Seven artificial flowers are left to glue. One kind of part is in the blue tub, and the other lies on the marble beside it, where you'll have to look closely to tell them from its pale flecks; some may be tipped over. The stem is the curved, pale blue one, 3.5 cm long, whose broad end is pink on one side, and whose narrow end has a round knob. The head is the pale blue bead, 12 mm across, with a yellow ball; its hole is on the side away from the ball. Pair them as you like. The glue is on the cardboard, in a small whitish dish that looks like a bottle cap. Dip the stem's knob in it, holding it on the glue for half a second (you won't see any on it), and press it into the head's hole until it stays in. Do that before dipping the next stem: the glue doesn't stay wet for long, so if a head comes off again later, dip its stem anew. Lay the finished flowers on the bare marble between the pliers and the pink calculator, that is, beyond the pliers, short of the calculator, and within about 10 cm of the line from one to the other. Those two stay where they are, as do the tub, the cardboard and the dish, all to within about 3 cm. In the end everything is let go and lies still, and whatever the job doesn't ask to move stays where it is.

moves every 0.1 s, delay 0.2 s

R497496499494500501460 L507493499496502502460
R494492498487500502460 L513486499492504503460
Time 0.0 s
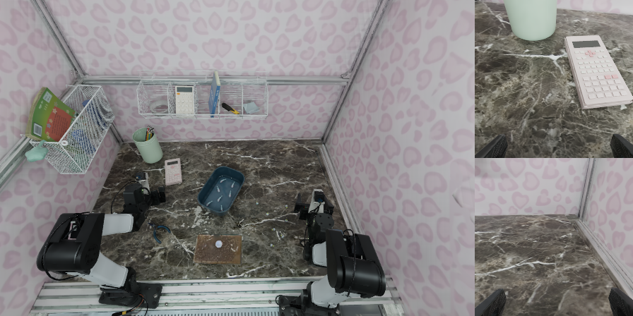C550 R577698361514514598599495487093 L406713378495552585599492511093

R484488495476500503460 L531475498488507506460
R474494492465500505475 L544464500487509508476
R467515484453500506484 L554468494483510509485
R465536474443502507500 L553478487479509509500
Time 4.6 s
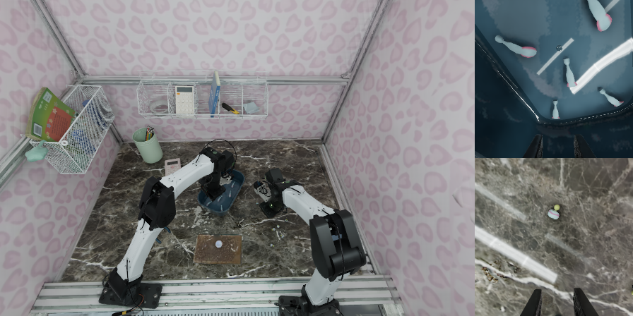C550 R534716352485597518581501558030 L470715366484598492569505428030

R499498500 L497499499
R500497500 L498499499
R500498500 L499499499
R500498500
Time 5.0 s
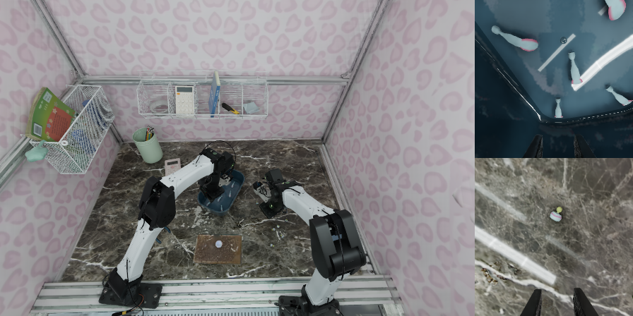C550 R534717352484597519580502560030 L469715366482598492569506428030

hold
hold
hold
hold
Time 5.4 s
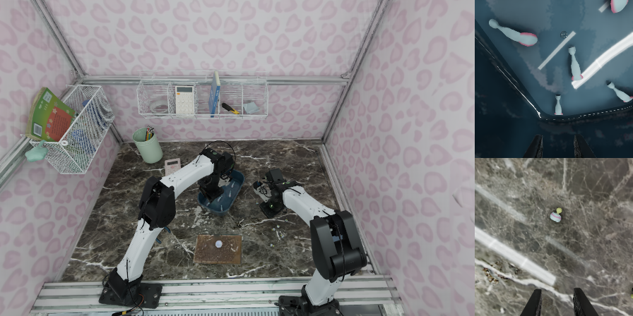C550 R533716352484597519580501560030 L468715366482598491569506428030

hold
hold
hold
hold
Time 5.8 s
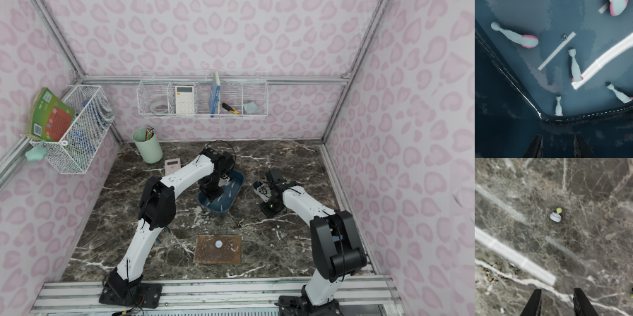C550 R533716352484597519580501560030 L469715366482598492569506428030

R503493497500493499500 L500500500500500499494
R504485494499485499500 L500500500500500499494
R509480487499474499500
R513478483499465499500
R518483479499459499500
R518489475498455499500
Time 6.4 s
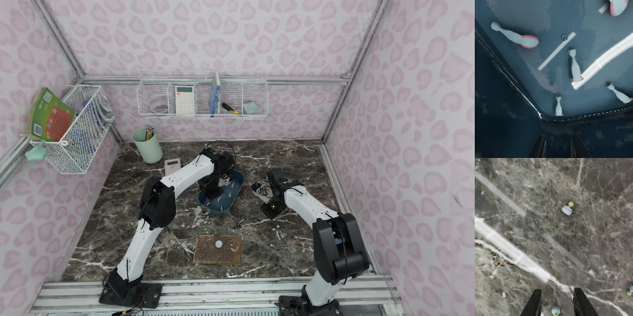C550 R534713350482597516570501571030 L469715366482598492569506428025

R516499473499452501500
R515507472499451502500
R510515476499458503500
R506522479498465503500
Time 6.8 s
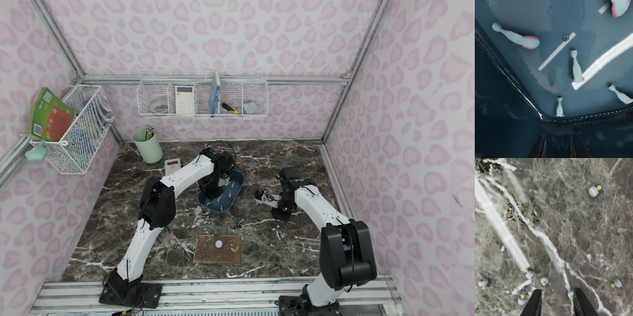C550 R541710344478597508532500595030 L469716366482598492569506428025

R501517487498476503500
R500512492498486502500 L500498500
R500508496498493502500 L500498500
R500507496497496501500 L501498500
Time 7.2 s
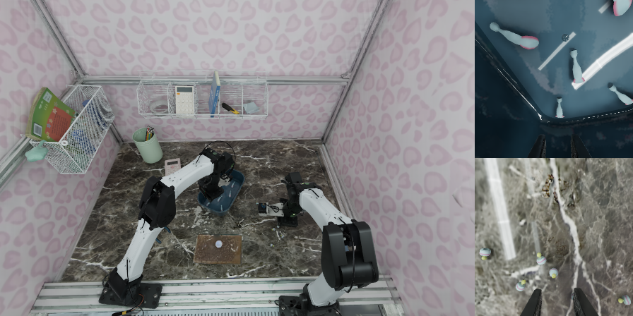C550 R543714340475597502507500600030 L468716366482598491569506427025

R500507496497498501500 L501497500
R501507496496499501500 L501497500
R501507496497500501500 L501497500
R501505496 L501498500
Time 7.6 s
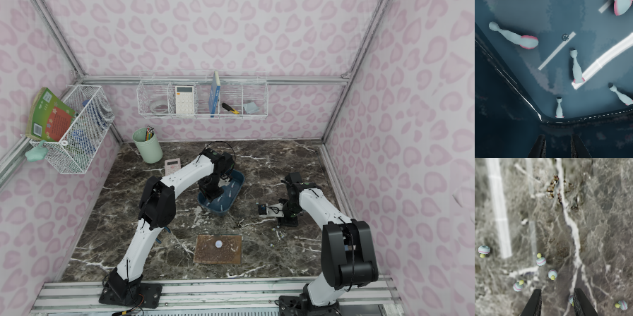C550 R543714340474597501502499600030 L468716366482598491569506427025

R500502497 L501498500
L501498500
L500498500
L501498500
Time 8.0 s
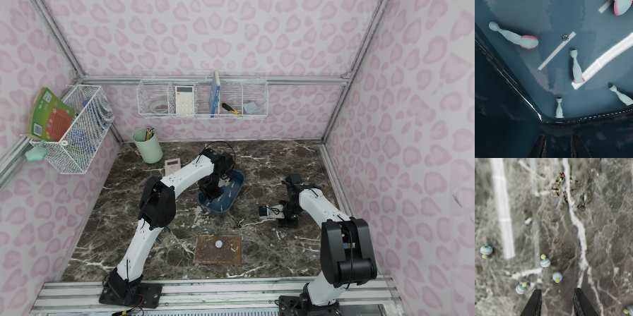C550 R543716339474597499502501600030 L468716366482598491569506427025

L500498500
L501498500
L501498500
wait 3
R500503500 L500502500
R501506500 L500505500
R501509500 L499507499500499500500
R502511500 L499510499
R501509501 L500509499
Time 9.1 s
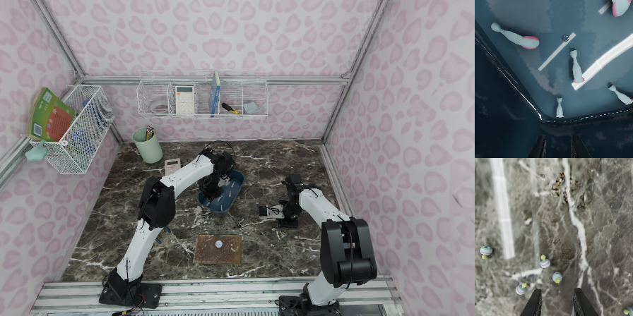C550 R543716338474597499502501600030 L468716366482598492569506428025

R501508502 L500509500
R501509502 L500509501500498500500
R502511501 L500510500
R502512501 L500511500
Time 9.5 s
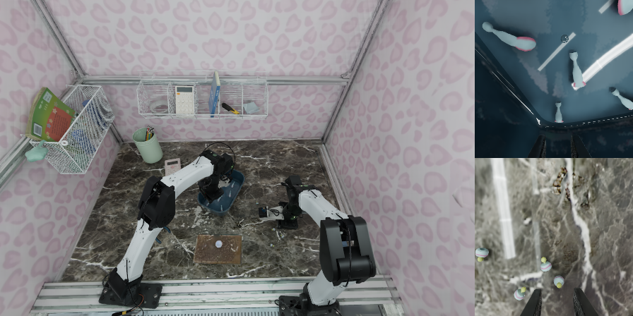C550 R543719338474597499502502600030 L468718366482598492569506427025

R502509502 L499511499
R501508503 L499511500
R501509503 L499511500500497500500
R501508502 L499510500
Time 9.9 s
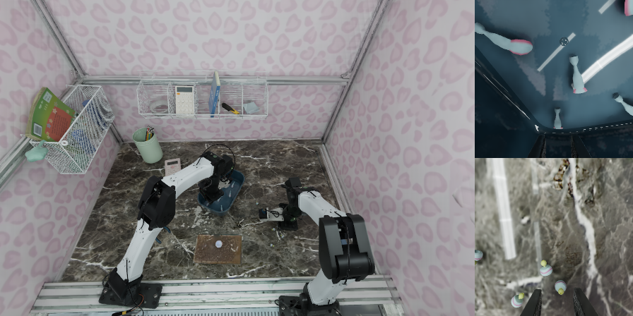C550 R544721338474597499503502600030 L468720366482598491569506428025

R501507501 L498509500
R501505501 L499507501
R501504501 L499507501
R501505500 L498508500
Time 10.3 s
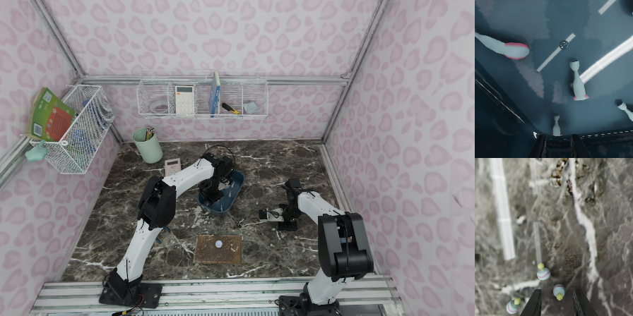C550 R544723339474597499503502600029 L468721366483598492569506428025

R501505500 L498508500
R501506500 L498508500
R501506500 L498508500
R500506501 L498509499
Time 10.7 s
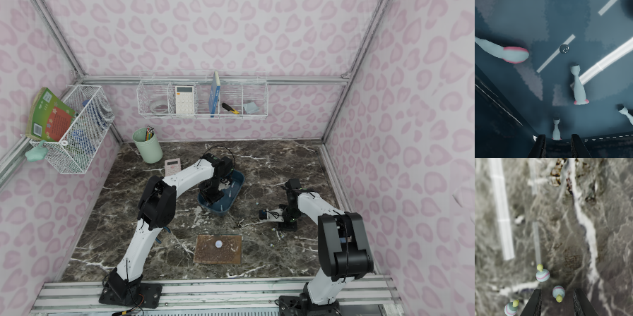C550 R544724339474597499503502600029 L469722366483598492570506428025

R500506500 L498509499
R500505501 L498509500
R500505500 L498509500
R500500500 L500500500500500500500
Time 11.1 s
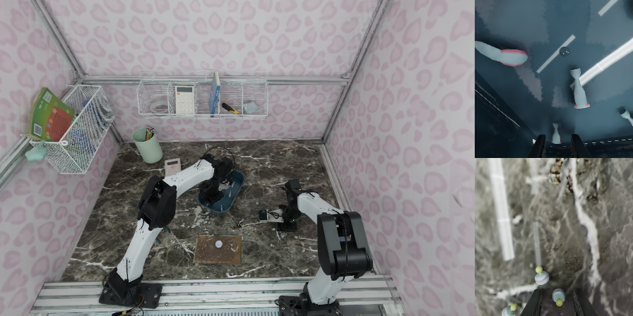C550 R544725339474597499503502600029 L469723366483598492570506428025

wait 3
L498501500499499501500
L497501499499498502500
L497502499
L497503500
L498504501
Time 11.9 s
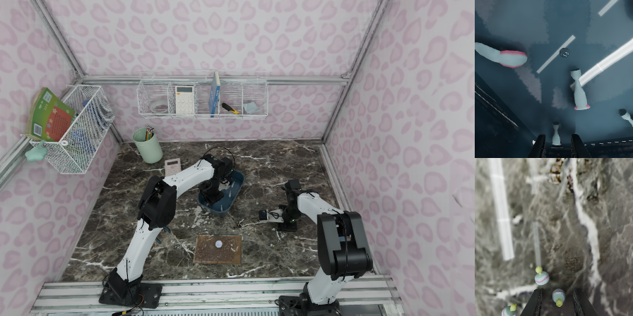C550 R544725339474597499503501600029 L469723366483598492570506429025

L498505501
L498506501
L498507501
L498508501
L498509500
L498510501
L498511501
L498512500
L497513500
L497512499
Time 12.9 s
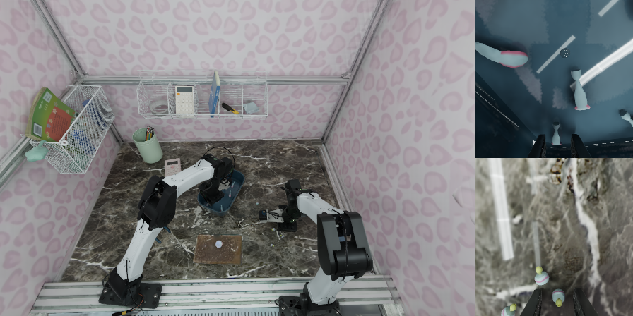C550 R544725339474597499502501600029 L469723366483598492570506429025

L497512499
L497511499
L497511499
L497511499
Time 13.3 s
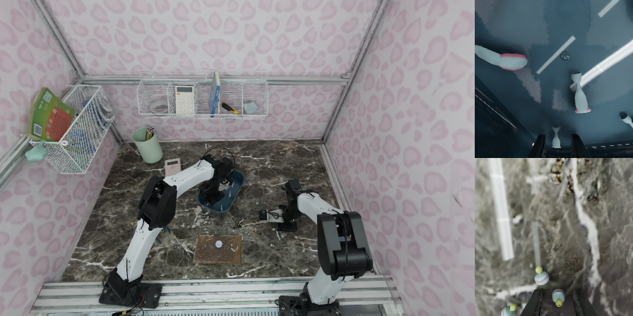C550 R544725339474597499502501600029 L469724366483598492570506429025

L497510499
L497509499
L500500500500500500500
hold
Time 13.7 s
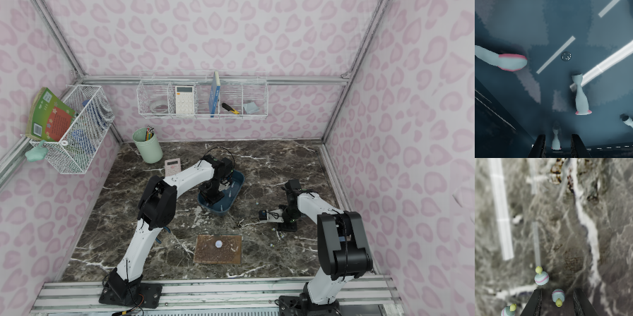C550 R544725339474597499502501600029 L469724366483598492570506429025

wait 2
R500500500500501500470 L500500500500500500476
R500500500500501500470 L500500500500500500476
R500500498499501500488 L499500500500500500492
R500500499499500500491 L500500500500500500494
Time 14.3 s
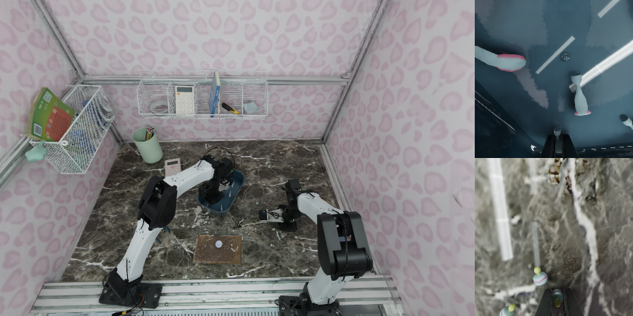C550 R544725339474596500502501600010 L469724366484598492571506429007

R500500499499500500491 L500500500500500500494
R500500499499500500491 L499500501500500500494
R501493499 L499491500
R500485499 L500481500
R500476499 L500466500
R500467503 L500451501
R497463505505505507491 L500443495500505501494
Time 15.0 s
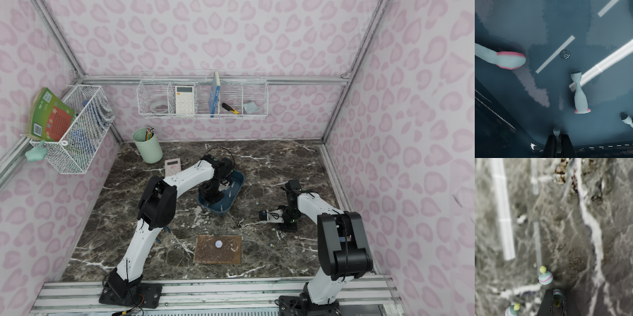C550 R544724338474596498502503600010 L469723366483598492571506429007

R495463504507511514491 L499443485499509503494
R490466502508516523491 L499453467498520507494
R485469501508518529491 L502459454498529509494
R479471503507518533491 L507468444498537509494
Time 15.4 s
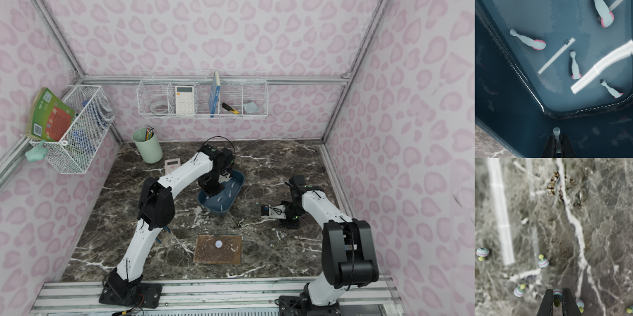C550 R544715339467595503508499600010 L470710367484599494569507428007

R475470507508518536491 L509476443499539509494
R474468510509517538491 L507488446498539509494
R473467511509517539491 L507497452499538509494
R474465513508516540491 L509505456498538509494
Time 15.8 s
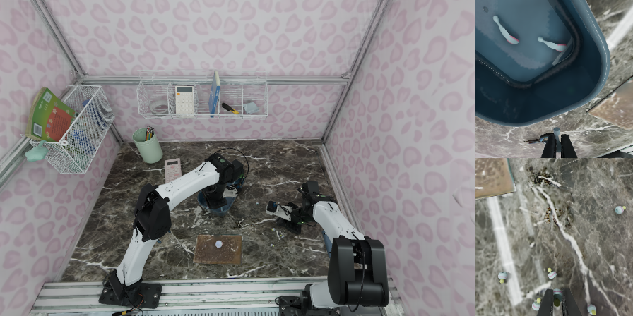C550 R540710336444581515528502596010 L473704349473596497541508409007

R475464514508514540491 L511508458498538508494
R477463515507513541491 L512513461497537508494
R479462515507511542491 L512517463497537508494
R481461515508509542491 L509514476497530506494
